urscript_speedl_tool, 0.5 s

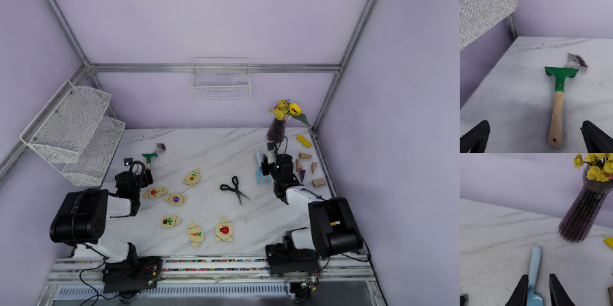R 172 752 575, -18 35 92, 97 -10 22, 22. L -427 814 530, -28 38 88, 96 10 27, 94. Camera 904, 0 79 62, 100 0 0

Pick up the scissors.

speedl(in_tool([-0.027, -0.096, -0.010, 0.31, -0.52, -0.36]), a=5) # right
rq_move(200) # right
speedl(in_tool([0.000, 0.000, 0.000, 0.00, 0.00, 0.00]), a=5) # left
rq_move(0) # left
